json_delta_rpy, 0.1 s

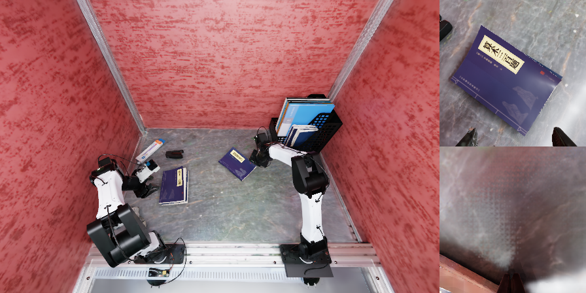R 466 -151 15, 31 14 -94, -41 -87 -27, 0. L 250 346 167, 40 -50 -77, -77 -63 1, 59. Camera -119 62 883, 63 -1 -78, 0 -100 1

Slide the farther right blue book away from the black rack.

{"right": {"position": {"x": -9.1, "y": 6.1, "z": -0.1}, "rotation": {"roll": 0.0, "pitch": 0.3, "yaw": -2.0}}}
